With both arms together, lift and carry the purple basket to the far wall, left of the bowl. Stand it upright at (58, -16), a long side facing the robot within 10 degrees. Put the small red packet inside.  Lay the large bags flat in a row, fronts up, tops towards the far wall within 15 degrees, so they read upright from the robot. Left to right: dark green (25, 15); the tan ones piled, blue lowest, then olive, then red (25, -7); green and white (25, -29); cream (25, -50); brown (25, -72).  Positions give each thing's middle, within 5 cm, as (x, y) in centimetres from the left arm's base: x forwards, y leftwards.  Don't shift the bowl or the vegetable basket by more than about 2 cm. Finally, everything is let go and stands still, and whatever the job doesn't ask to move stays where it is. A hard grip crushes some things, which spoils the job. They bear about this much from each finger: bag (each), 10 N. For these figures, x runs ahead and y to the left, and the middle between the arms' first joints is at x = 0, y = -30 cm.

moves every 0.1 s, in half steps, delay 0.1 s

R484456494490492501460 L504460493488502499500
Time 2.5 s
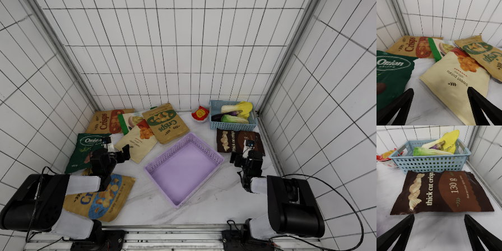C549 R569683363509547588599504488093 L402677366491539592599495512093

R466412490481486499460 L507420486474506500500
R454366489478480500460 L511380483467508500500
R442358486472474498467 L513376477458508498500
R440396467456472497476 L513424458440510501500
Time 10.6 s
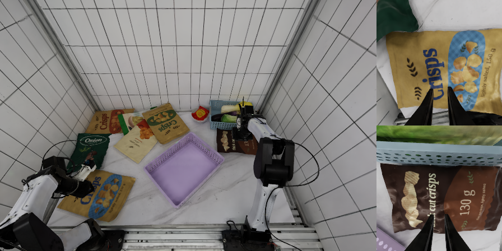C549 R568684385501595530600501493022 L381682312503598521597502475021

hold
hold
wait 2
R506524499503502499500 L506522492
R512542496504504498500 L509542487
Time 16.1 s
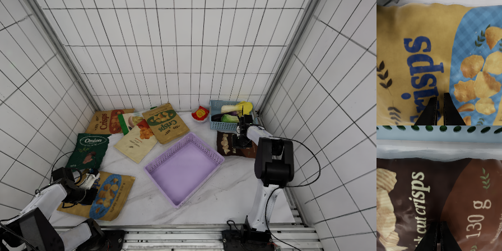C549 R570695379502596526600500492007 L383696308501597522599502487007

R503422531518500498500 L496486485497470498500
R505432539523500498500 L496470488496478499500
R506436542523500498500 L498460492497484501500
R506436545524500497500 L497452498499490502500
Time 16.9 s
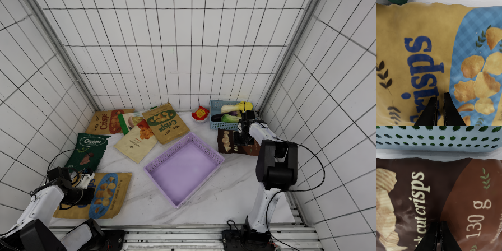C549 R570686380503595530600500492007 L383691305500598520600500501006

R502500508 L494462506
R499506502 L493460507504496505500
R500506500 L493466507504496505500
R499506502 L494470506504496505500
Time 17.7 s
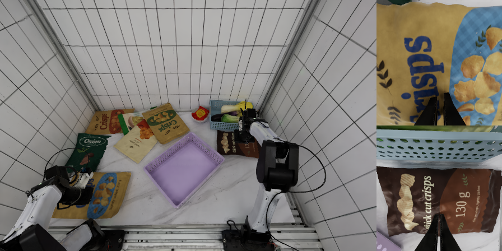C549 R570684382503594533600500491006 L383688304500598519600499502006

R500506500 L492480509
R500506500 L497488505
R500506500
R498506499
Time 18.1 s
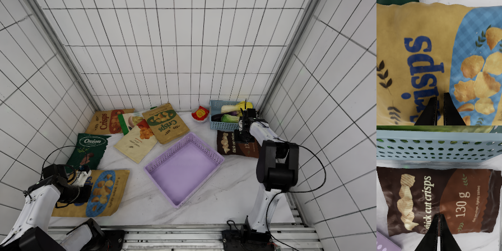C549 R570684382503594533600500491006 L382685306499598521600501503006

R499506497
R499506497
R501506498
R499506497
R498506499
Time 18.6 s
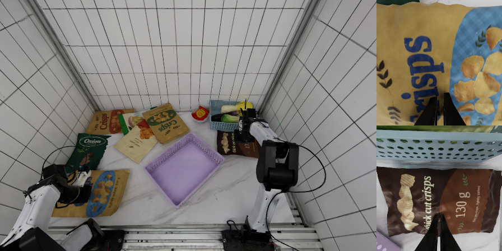C549 R570684382503594533600500491006 L383685305499598521600501503006

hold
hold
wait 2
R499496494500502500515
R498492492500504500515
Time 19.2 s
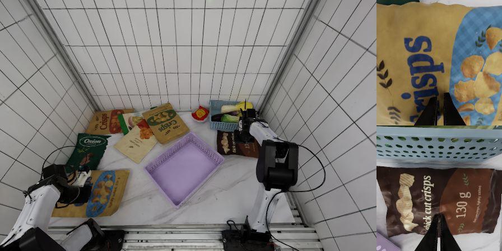C549 R570685382503595533600500491012 L383685305499598521600501503006

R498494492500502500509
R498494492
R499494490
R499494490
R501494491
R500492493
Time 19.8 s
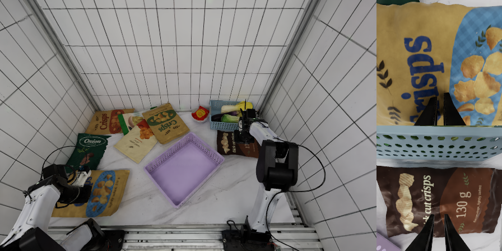C549 R570685381503595532600500491021 L383685305499598521600501503006

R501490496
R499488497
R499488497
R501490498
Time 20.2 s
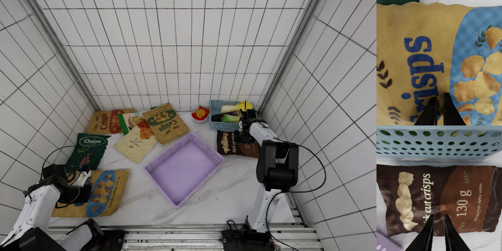C549 R570685381503595532600500490021 L383685305499598521600501503006

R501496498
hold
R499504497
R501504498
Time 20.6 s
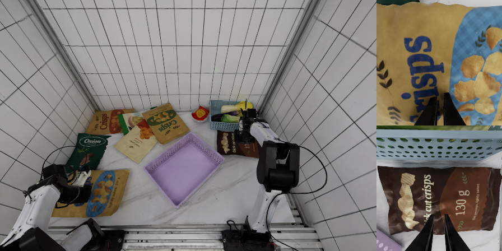C549 R570684381503594533600500490021 L383685305499598521600501503006

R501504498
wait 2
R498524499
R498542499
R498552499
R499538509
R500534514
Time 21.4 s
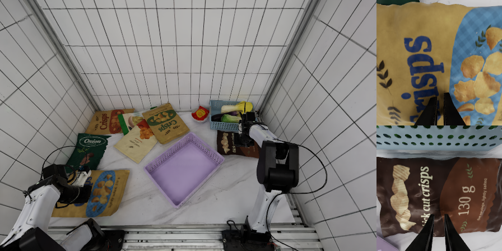C549 R570688378503595531600500490021 L383685305499598521600501503006

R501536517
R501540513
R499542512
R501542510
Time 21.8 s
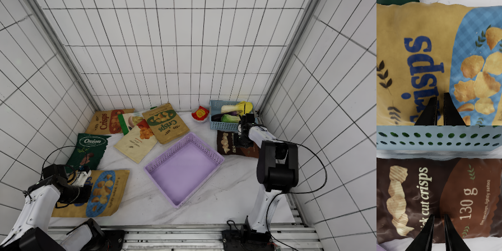C549 R570691379503594533600500490021 L383685305499598521600501503006

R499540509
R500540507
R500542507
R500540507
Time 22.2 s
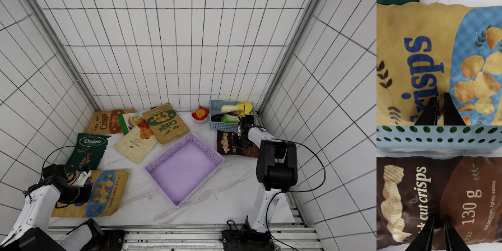C549 R570693379503594533600500490021 L383685305499598521600501503006

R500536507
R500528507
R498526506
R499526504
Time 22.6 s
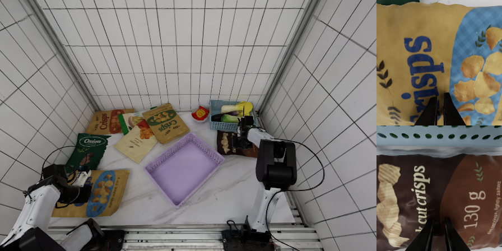C549 R570694380503594533600500490021 L383685305499598521600501503006

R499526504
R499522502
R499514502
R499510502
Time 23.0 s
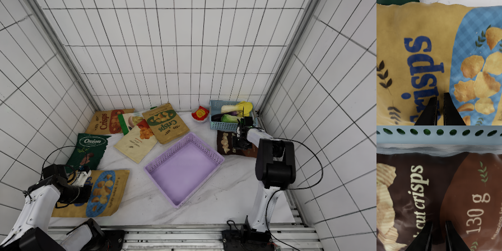C549 R570696380503594533600500490021 L383685305499598521600501503006

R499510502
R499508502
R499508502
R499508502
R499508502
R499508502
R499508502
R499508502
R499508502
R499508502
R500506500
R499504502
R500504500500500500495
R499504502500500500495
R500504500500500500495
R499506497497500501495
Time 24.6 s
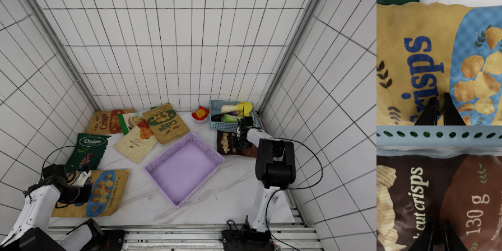C549 R570696381504594534599500490016 L383685305499598521600501503006

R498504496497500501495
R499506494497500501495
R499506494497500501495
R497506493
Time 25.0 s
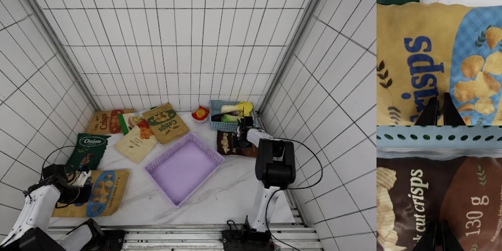C549 R570696381504594535599500490009 L383685305499598521600501503006

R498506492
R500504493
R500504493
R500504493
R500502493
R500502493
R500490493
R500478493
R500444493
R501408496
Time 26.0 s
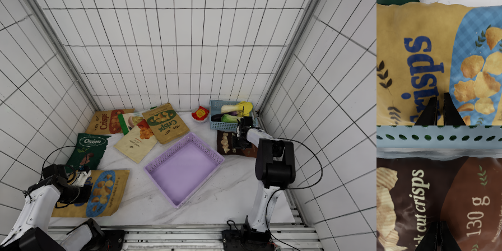C549 R570696380503594533599500490006 L383685305499598521600501503006

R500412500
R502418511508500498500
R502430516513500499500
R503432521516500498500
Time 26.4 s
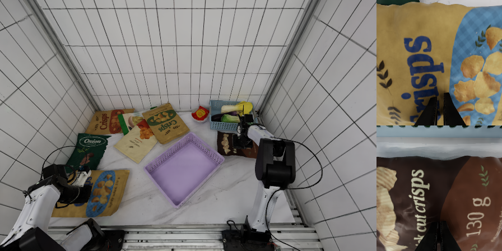C549 R570694377503597525599500490006 L383685305499598521600501503006

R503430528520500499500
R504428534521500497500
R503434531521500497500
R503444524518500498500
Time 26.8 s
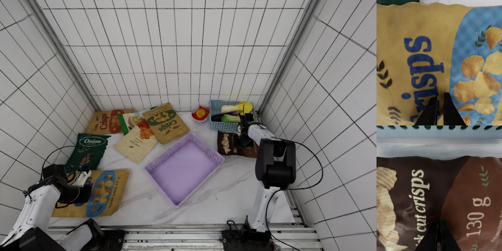C549 R570691378503596527599500489006 L383685305499598521600501503006

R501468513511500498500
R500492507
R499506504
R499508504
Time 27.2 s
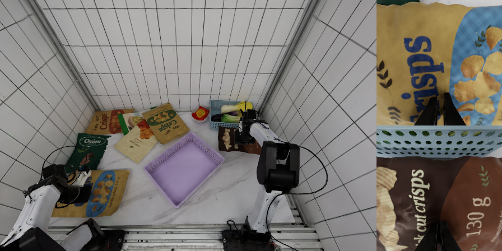C549 R570684380504595532599500489006 L383685305499598521600501503006

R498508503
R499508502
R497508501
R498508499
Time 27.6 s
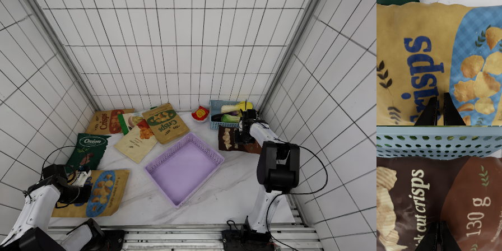C549 R571684380504594534599499489006 L383685305499598521600501503006

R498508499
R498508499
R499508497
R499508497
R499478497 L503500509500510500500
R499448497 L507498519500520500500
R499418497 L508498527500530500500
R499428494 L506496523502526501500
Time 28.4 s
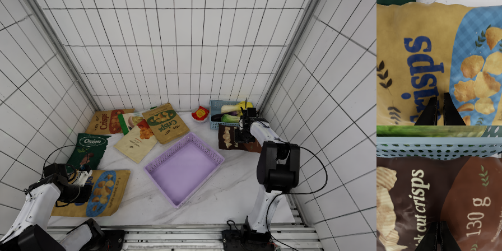C549 R571679382504594535599499489006 L383685307500598519600500497006

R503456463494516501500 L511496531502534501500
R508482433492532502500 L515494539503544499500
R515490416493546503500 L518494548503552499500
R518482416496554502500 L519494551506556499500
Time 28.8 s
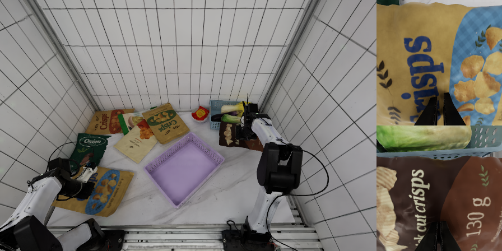C549 R571676379507594532598500481006 L384685311503598518598500482006

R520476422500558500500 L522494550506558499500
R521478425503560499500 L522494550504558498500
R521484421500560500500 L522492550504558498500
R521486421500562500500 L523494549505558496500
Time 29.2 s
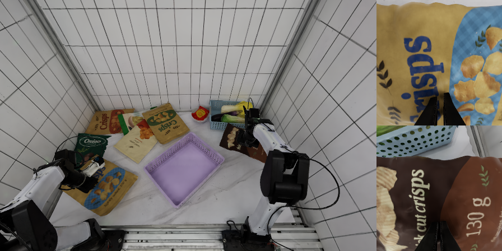C549 R573675368514595528590500456006 L386684319507598517590501456006

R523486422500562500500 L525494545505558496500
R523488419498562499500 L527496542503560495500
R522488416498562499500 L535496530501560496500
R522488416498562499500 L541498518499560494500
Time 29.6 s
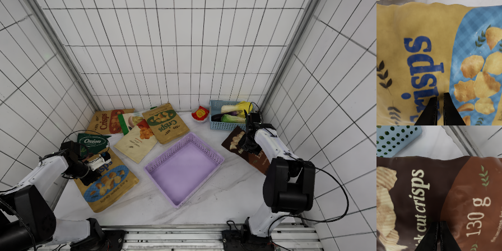C549 R575674359521595523573500432006 L387683327511598516574503433006

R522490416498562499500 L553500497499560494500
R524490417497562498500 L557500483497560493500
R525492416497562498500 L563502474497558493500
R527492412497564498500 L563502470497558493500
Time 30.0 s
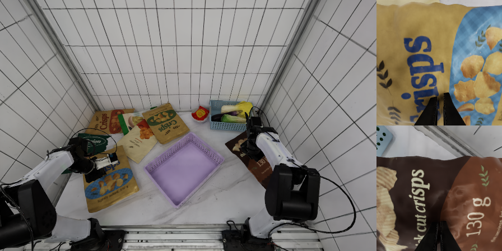C549 R577673350526595517552501414006 L393683329514598512552503414006

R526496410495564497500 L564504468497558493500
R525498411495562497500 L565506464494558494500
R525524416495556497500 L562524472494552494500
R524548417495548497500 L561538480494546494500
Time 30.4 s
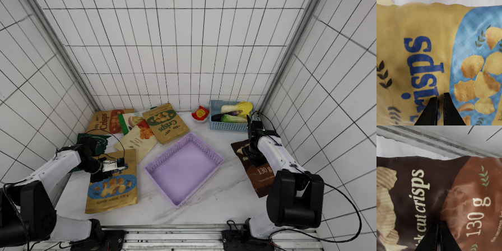C549 R579674341529595508526501403006 L401683328517598508525503403006

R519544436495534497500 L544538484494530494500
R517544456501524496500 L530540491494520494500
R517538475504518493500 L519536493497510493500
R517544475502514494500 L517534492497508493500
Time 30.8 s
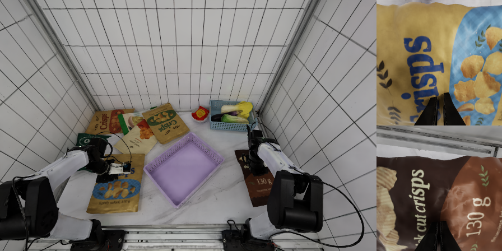C549 R580684332530595501509498400006 L407688328518598504510502401006

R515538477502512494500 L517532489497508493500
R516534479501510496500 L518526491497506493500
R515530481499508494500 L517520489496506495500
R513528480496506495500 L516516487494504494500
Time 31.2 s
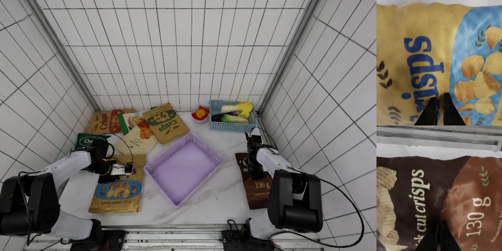C549 R580689331530595502505501400006 L407691329518598504508503400006

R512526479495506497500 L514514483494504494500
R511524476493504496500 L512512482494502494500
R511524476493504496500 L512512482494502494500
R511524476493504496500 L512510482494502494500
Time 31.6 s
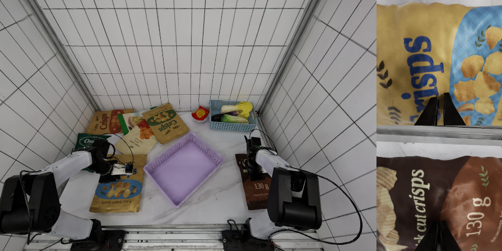C549 R580692331530595503504502400006 L408691329518598505507503400006

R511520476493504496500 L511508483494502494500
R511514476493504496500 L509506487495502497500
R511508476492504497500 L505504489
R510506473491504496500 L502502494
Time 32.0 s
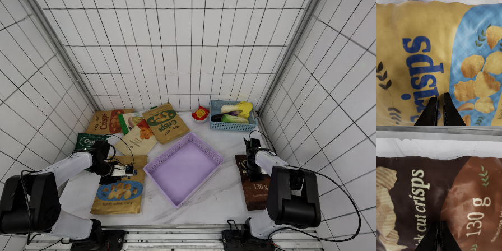C549 R581694332530595503504502400006 L409692328520598503507502400006

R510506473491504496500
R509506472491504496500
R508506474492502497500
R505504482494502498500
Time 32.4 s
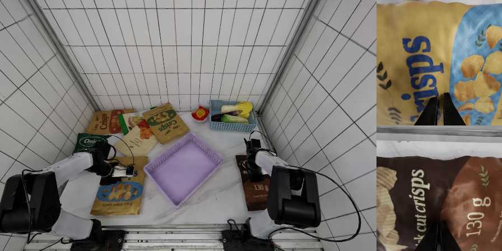C549 R582695330532595501502501400006 L409693327521598502506500400006

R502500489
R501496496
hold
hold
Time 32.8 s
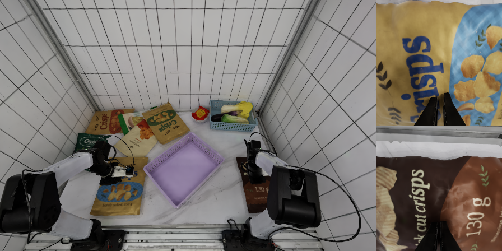C549 R582695328532595499502499400006 L409693327521598501506500400006

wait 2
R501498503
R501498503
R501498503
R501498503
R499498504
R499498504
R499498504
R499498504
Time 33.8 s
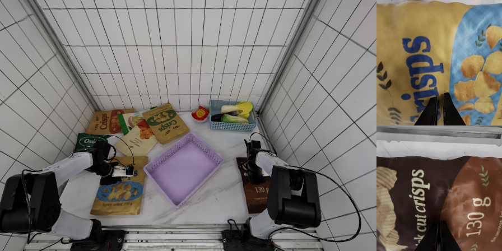C549 R582695328532595499502498400006 L409692327521598502506500400006

R501498503503500499509 L500500500500500500509
R501498503503500499509 L500500500500500500509
R501498503501500498506 L500500500500500500506
hold
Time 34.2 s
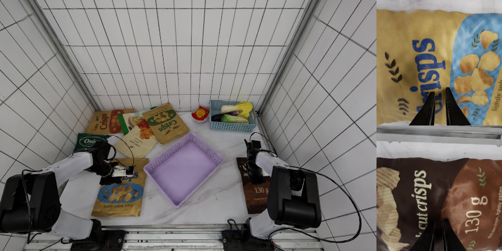C549 R582695328532595499502499400014 L409692327521598502506500400014

hold
hold
R500472500 L500472500
R500444500 L500444500
R493420507500492500500 L517440521501496496500
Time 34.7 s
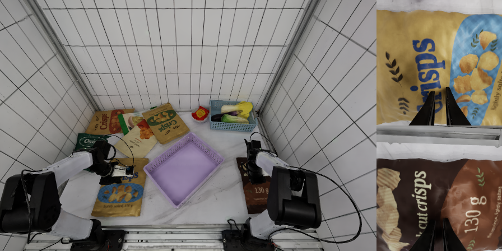C549 R582694328532595499502499400014 L409691327521598501506500400014

R488408511501484498500 L537446539502492494500
R479418506494480498500 L549462545499490490500
R474420500489476498507 L556482549496486488507
R476420496488478499507 L555494551496482485507
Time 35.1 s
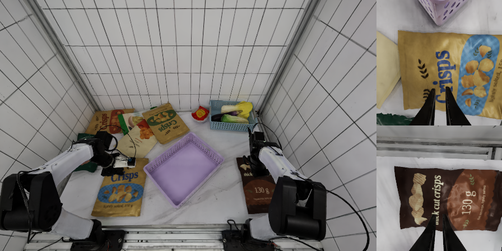C549 R581678333533594506507503400017 L415682336523597505507503400018

R480414494489478498500 L556496556496480485500
R487434491491484499500 L543494543499484487500
R485434490489482498500 L546494550502482487500
R482432491489482498500 L550494555502482487500
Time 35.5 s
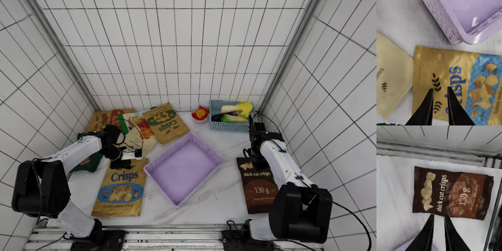C549 R579666334534594507513503401021 L421682343528596504514500401021

R479416498489478498500 L559494570503482485500
R485438497491482499500 L546496557503484488500
R484452494489480498500 L546494557504484486500
R482468491486476496500 L550494562504482486500
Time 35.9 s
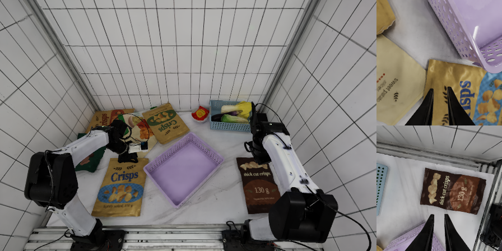C549 R577655336534593511519505402021 L428682351532595506519500402021

R478460500489472495500 L560492576506482484500
R480470508493466496500 L564496581506482484500
R481484511493462496500 L565496579507480483500
R481498511492460494500 L563496578507480483500
